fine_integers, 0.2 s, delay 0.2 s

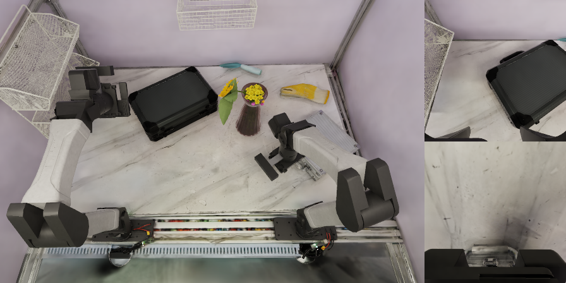R 243 -296 64, 9 -15 -98, 85 52 0, 20. L 339 308 230, 74 2 -67, 2 -100 -1, 74. Camera -144 -16 887, 48 2 -88, -1 -100 -2
24251,-29603,6369,14579,26078,-1298,1966,33930,30808,23021,-28545,-214,-12681,7400

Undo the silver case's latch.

23836,-29803,3686,14726,26019,-1386,0,33922,30809,23001,-28549,-216,-12670,7400
